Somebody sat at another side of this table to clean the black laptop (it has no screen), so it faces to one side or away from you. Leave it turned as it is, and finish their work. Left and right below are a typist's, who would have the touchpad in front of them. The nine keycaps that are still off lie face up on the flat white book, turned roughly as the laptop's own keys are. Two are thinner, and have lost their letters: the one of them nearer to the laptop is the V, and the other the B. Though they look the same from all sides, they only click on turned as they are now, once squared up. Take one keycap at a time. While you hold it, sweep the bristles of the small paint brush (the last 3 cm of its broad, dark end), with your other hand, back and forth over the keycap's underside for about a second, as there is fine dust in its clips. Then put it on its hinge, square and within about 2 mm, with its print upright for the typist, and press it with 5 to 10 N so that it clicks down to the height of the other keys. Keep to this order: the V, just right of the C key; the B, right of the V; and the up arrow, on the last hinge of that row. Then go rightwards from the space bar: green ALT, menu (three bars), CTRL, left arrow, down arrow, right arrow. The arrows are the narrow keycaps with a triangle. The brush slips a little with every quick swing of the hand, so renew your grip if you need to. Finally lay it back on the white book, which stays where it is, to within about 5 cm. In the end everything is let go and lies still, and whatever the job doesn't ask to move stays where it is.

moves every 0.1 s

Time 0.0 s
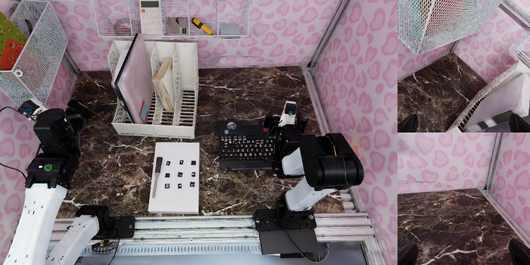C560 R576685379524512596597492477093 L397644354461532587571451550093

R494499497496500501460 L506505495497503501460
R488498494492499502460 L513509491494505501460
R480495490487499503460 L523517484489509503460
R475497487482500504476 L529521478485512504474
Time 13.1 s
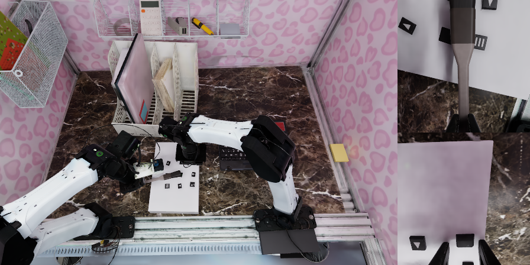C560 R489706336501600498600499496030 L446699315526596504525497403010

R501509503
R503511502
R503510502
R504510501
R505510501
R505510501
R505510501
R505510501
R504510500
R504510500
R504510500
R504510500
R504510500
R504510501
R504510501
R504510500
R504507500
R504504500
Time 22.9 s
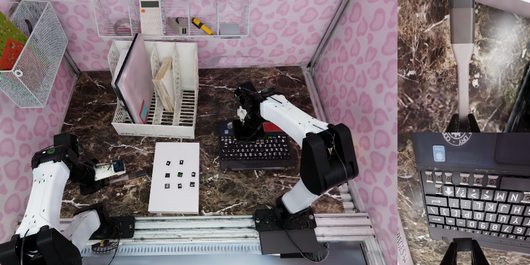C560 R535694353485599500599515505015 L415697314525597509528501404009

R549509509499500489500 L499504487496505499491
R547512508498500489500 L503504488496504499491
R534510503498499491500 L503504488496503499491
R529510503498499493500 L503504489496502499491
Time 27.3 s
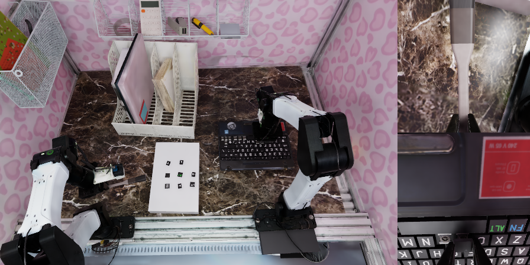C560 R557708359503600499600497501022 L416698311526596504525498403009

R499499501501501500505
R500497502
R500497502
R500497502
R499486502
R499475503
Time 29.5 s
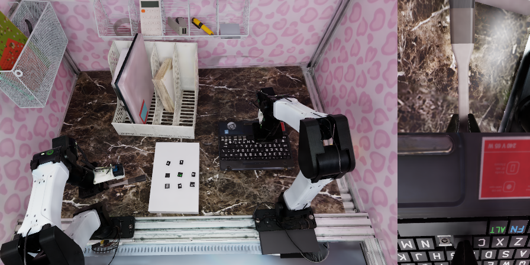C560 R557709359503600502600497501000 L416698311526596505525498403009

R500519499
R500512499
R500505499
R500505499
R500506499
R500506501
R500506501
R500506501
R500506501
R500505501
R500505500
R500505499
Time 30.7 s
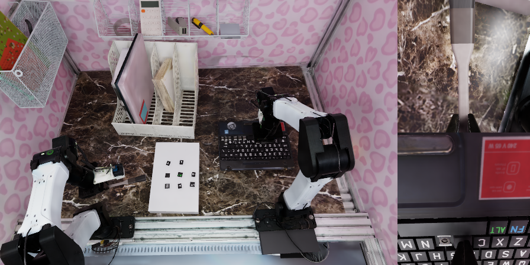C560 R557709359503600501600497501000 L416698311526596505525498403009

R500505499
R501505499
R500505499
R500505499
R500495499
R500485499
R490474496499500500534
R479465493499501500534
R467466487500501500522
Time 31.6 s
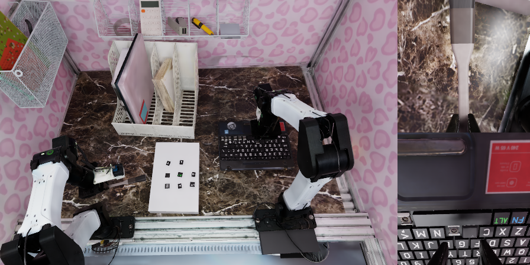C560 R553704359503600500600497501033 L416698311526596505525498403009

R461470482
R461474479500503501500
R473479485501504501500
R472481486501505501500
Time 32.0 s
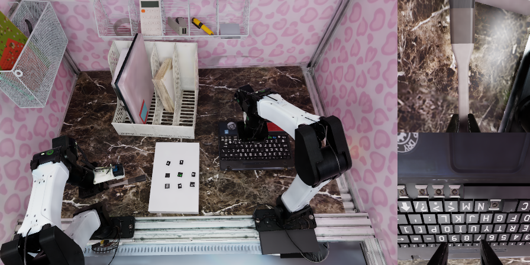C560 R541700354504600498600496503033 L416698311526596505525498403009

R468481486502505501500
R460481484502504502500
R469483488502504502500
R470486488502505502500
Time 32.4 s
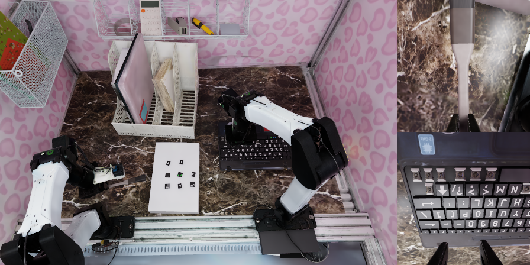C560 R530697349503600499600497502033 L416698311526596505525498403009

R467488486501505502500
R459488483501504502500
R468491486500504501500
R469493487499505501500
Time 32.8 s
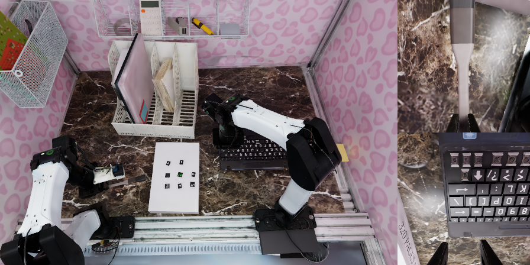C560 R519696345503600501600497501033 L416698311526596505525498403009

R468494486499505500500
R460493483499504501500
R468493485500503501500
R470494485500504501500
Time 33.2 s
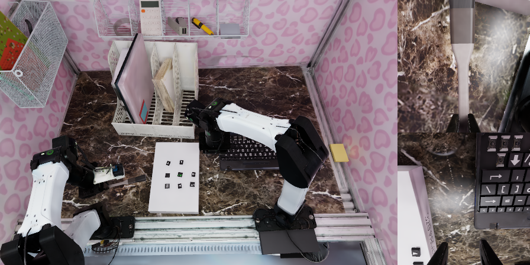C560 R508696341503600500600497500033 L416698311526596505525498403009

R468495485499505501500
R460496483499504501500
R469496486499503501500
R470496485499503501500
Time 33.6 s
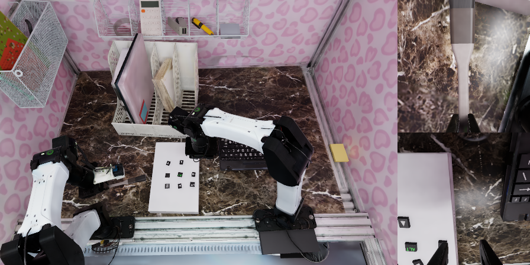C560 R497696337502600500600498498033 L416698311526596505525498403009

R469496485499504500500
R461497482499503501500
R469497484
R472499484499503500500
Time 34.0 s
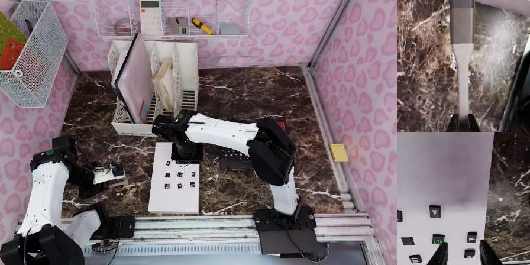C560 R486697333501600500600499497033 L416698311526596505525498403009

R470499485499504500500
R464501483499503500500
R471500484
R478501485
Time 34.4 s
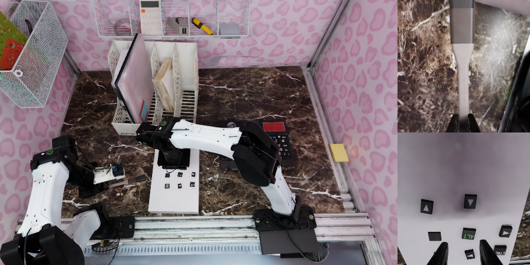C560 R475699329501600500600499496033 L416698311526596505525498403009

R483501488499503499500
R483501490
R485502490
R488500491
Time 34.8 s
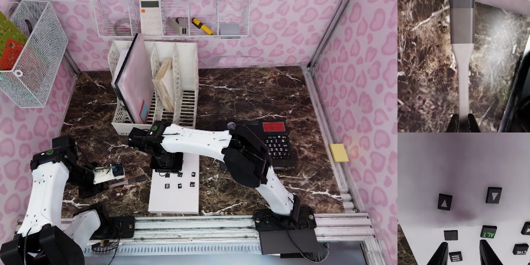C560 R469701327501600500600499494033 L416698311526596505525498403009

R493498492
R494499493
R496500493
R495502494
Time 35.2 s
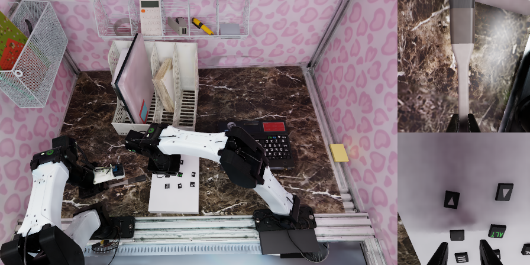C560 R467703326502600500600498493033 L416698311526596505525498403009

R494503494
R494502495
R494499495
R495497496
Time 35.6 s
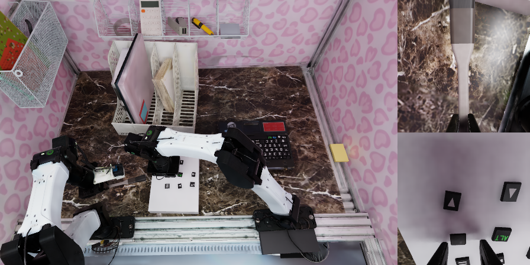C560 R467705325503600499600497493033 L416698311526596505525498403009

R495495497
R496496497
R496495497
R496496497
R497496497
R499498498
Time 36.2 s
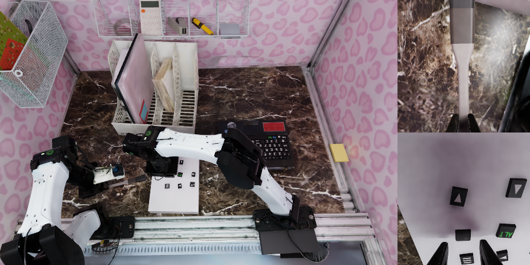C560 R465704325502600500600498494033 L416698311526596505525498403009

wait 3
R501503500
R501506500
R501509499
R501510499
R502513499
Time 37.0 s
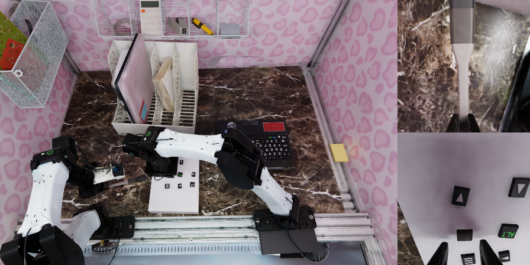C560 R465704324501600500600499493033 L416698311526596505525498403009

R502515499
R502514499
R502512499
R502509499
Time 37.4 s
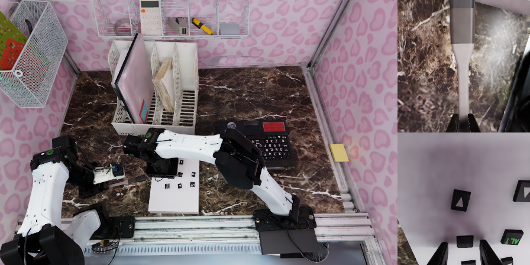C560 R465706324501600500600499493033 L416698311526596505525498403009

R502508499
R503507499
R503507499
R503506499
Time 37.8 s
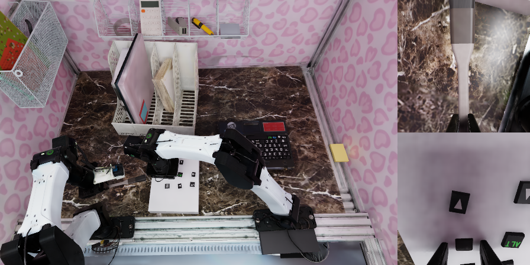C560 R465707324501600500600499493033 L416698311526596505525498403009

R502504499
R501504499
R501504499
R501504499
R502504499
R502504499
R502504499
R501504499
R501504499
R502504499
R501504499500500500477
R502504499499500500477
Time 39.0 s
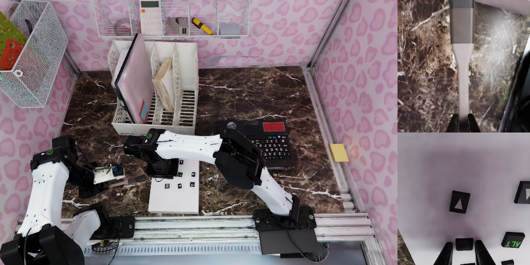C560 R465707324501600500600499493019 L416698311526596505525498403009

R502504499499500500487
R502504499
R502504499
R502504499
R502489499499500499506
R502474499
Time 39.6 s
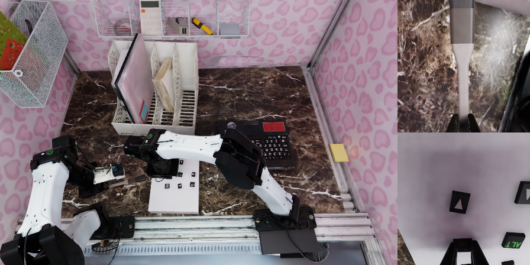C560 R465707324501600500600499493015 L416698311526596505525498403009

R502470499
R502463500499496505500
R505461501499493511500
R513458502499489516500
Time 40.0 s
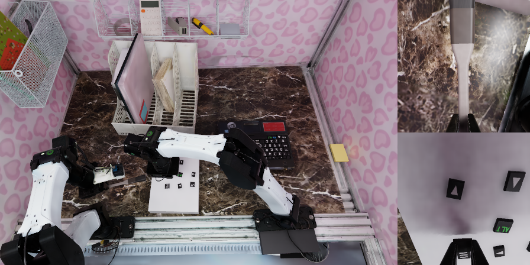C560 R467703323500600497600500497015 L416698311526596505525498403009

R514450506500487521500
R515452512501487525500 L515500504
R515460513501486525500 L530500508
R508471510501488520500 L527500507
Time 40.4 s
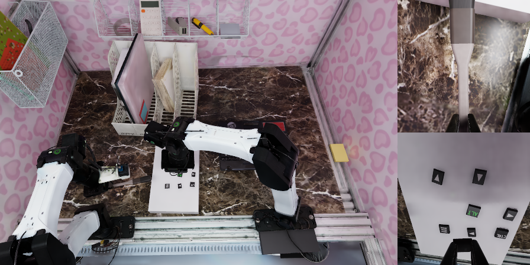C560 R477694324484599493599516505015 L421698312526596503518498402009

R504476508502488519500 L528501509499494500491
R503478508502489519500 L530502512499491500491
R509478507502488519500 L539502513500494500491
R508476509503490519500 L540501516500492500491
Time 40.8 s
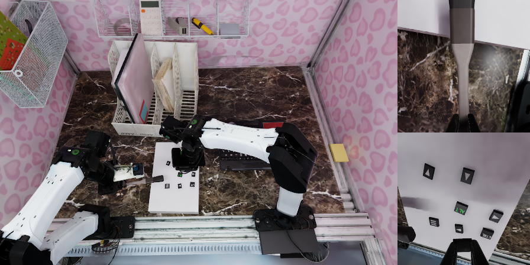C560 R482694325474596489596527512015 L432698313526597502517497401009

R505476511504490519500 L540500519501490500491
R503478508503490518500 L540498522502490500491
R499479507503492515500 L529495523504491500491
R495479506504494512500 L527494523505491499491
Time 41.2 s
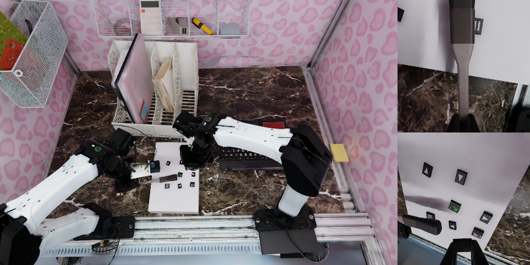C560 R486693326466593487592536517015 L442700314524597498518494402009

R492479505504495510500 L525495520505493499491
R493480505504497508500 L526496517504495499491
R494481505504498507500 L524496516504496499491
R495481505504498507500 L517495516504496499491
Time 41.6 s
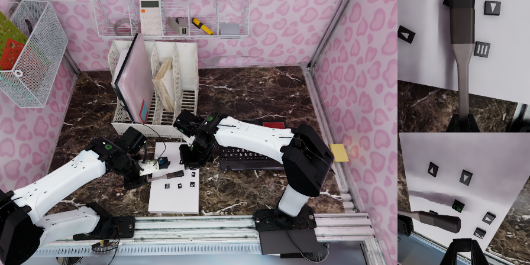C560 R485692326463592487590539519015 L449700317523597500522495403009

R495486504504498506500 L512491514504497498491
R496493504503499505500 L507488511504497498491
R497501503 L506486509504498499491
R499507502 L504486507503499499491
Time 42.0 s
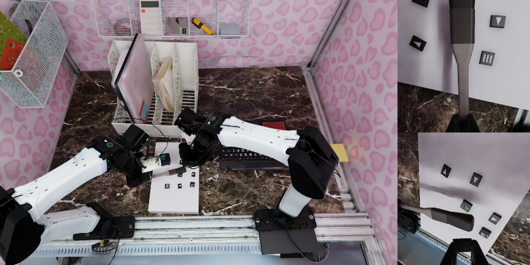C560 R484690327459591488588542522015 L450698319524597502525496403009

R500509502 L503486505
R500509502 L502486504
R499507502 L502488504
R500505502 L502490504
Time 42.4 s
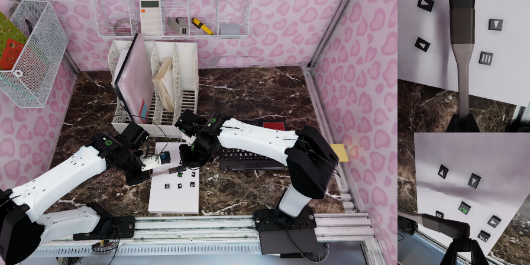C560 R483692327459590489588543522015 L451696319524597502525496403009

R500504502 L502493504
R500504502 L502493504
R501504501 L503493505
R501504501 L503493505
